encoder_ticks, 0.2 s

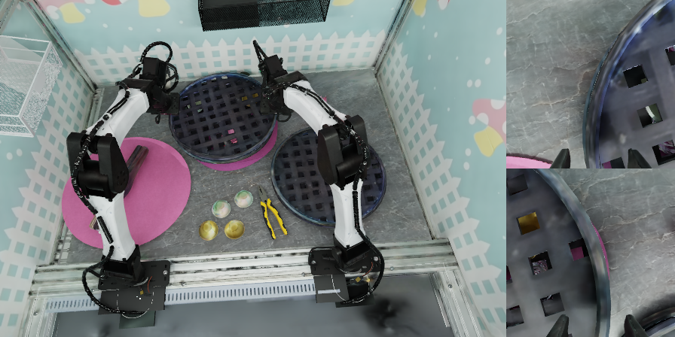R joints 22 121 105 -48 7 23, 488 -141 115, 44 3 -90, -7 -100 -6, 43. L joints -13 122 105 -45 -5 -4, 517 209 115, 48 -1 -88, -10 -99 -4, 43. Camera -139 -50 899, 46 -1 -89, -6 -100 -2
2294,3428,3245,1500,2127,2314,43,1902,3433,3245,1536,1990,2001,43

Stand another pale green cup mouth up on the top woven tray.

2295,3440,3320,1435,2183,2302,44,1904,3446,3326,1463,2006,1982,44
